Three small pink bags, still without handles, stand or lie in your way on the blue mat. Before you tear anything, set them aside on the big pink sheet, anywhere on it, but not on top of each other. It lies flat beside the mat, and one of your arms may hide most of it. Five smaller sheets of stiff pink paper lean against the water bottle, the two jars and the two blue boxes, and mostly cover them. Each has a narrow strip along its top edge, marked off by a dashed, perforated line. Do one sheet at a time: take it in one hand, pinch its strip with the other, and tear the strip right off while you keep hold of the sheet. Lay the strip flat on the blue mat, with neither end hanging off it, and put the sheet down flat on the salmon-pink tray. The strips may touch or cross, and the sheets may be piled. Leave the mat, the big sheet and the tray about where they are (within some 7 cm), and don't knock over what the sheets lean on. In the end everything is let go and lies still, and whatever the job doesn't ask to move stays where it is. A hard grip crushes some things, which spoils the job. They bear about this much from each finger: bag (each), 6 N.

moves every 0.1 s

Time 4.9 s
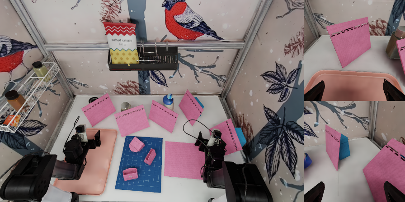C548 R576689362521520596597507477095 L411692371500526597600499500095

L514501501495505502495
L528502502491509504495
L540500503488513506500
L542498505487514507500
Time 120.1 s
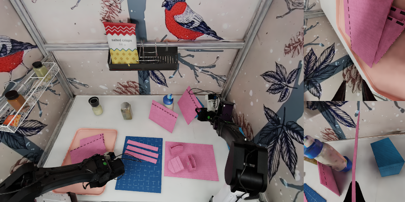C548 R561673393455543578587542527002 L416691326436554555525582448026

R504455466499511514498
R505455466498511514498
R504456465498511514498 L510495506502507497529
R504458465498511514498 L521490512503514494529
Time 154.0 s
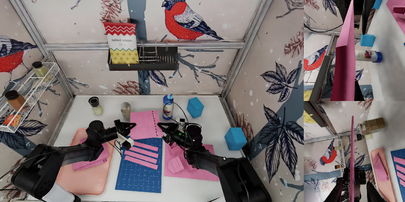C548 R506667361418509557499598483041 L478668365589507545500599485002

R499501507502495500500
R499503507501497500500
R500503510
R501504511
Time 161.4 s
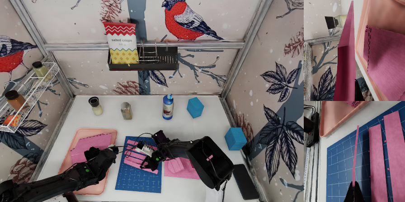C548 R483711326425562476522556580002 L418691344452539579510592461002

R500511495 L468519490503478505499
R500509495 L478521494505484504499
R500507494 L488517498507490502499
R500506494 L492517499506493502499
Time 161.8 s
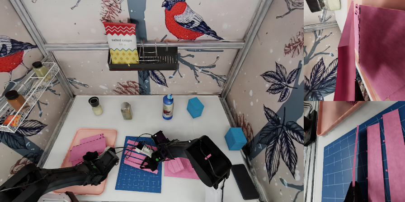C548 R483712326425563477521555581002 L412700342440539570512591460002

R501505493 L495510501507495502499
R501505492 L496506502507496501499
R501504492498499498518 L496502502507497502525
R501504492498499498518 L496502501505497502525
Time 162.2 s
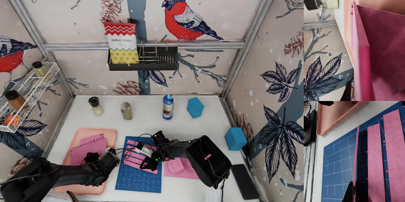C548 R482712326425563477521554581005 L412703342440537570514592463009

R502503493498499498514 L496501500503497503517
R503501494 L496499500503497504500
R507492501 L496501499496498501500
R511483506 L496504498490498499500
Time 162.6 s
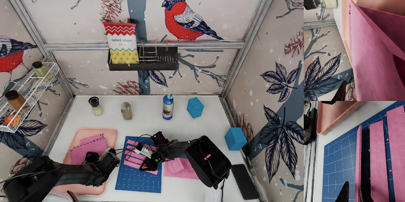C548 R483713325427563475521555581019 L412705342439539569515591462026

R513472507 L498507497484498496500
R514462509 L501508498481499494500
R514455504 L507506484480500494500
R514453501 L511504469480501495500
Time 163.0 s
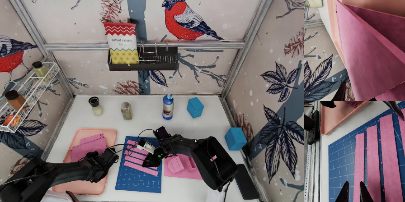C548 R487705328427565476522554581019 L413706341442554561522583448026

R515455498 L512497459484500497500
R516456496 L511490456487499499500
R512467495 L503479464493496502500
R507476495498499502500 L497472474499495505500
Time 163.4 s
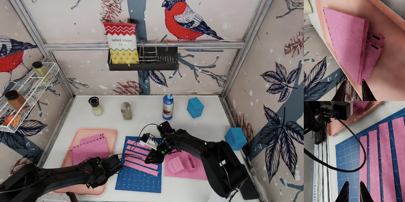C548 R490696328428565477522554581019 L419704331447563557525576439026

R503484494498499502500 L493469482502495506500
R501486496498500503500 L492476488502496506500
R500486498499500503500 L492477493503497507500
R500486499499500503500 L493478496504498507500
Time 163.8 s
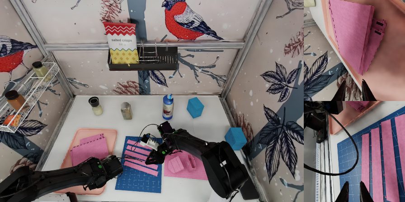C548 R491696327428565475522555580019 L418699327445562556526576441026

R500487500500500503500 L495477498505499507500
R499489501 L496477500505500506500
R499493501 L496477501506500506500
R499498500 L497477501506501507500
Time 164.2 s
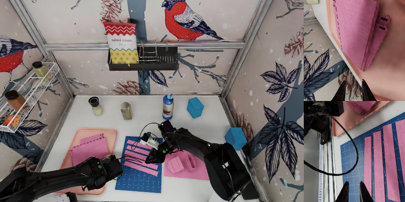C548 R491692327427563475520556581019 L418695326444561556526578443026

L497478502506501507500
L498478502505501507500
L497481503505501506500
L498483503504501506500
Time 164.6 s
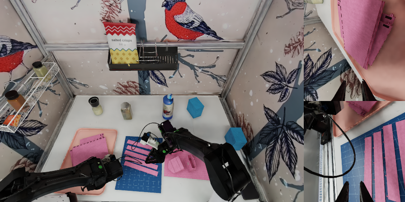C548 R491692327427563475520556581019 L418693325443559557525579444026

L497486503504501506500
L498487503504501506500
L499487504504501506500
L499487504504502506500
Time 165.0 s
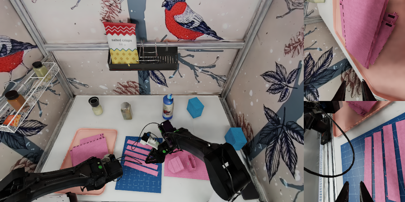C548 R491692327427563475520556581019 L417692325442557558525580445026

L499490503503501505500
L498494502501501504500
L498497501
hold
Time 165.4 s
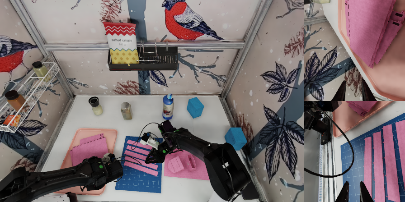C548 R491692327427563475520555581019 L417689326441554560521582447026

hold
hold
hold
hold
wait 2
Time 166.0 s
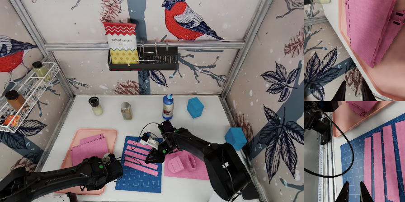C548 R491692327426563475520555581019 L417689326441554560520582447026

hold
hold
hold
hold
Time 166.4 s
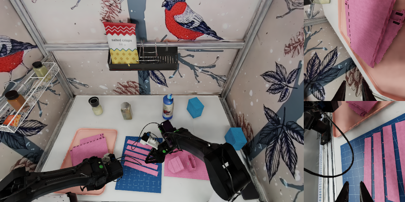C548 R491692327426563475520555581019 L417689326441554560520582446026

hold
hold
hold
hold
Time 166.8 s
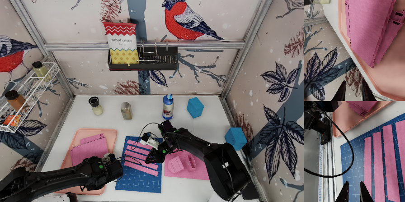C548 R491692327426563475520555581019 L417689326441554560520582446026

done
